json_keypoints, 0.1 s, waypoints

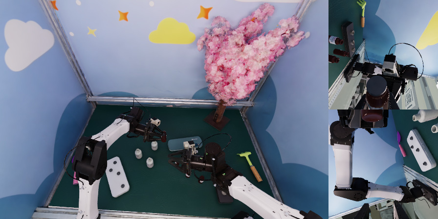R 232 -32 239, 24 95 -19, -29 -11 -95, 31. L 365 5 210, -28 -95 -11, 20 -18 96, 25. Camera -56 -1 860, 68 0 -73, -1 -100 0
{"right": {"points": [203.0, -146.0, 261.4, 238.9, -28.7, 263.3, 224.2, -34.5, 214.8]}, "left": {"points": [399.2, 119.4, 224.0, 369.6, 1.2, 231.8, 360.6, 9.1, 188.7]}}

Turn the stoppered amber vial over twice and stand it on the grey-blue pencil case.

{"right": {"points": [183.4, -157.0, 278.3, 208.2, -39.5, 303.4, 205.0, -39.1, 252.0]}, "left": {"points": [401.7, 121.5, 217.1, 373.1, 4.5, 214.0, 359.4, 10.0, 199.9]}}
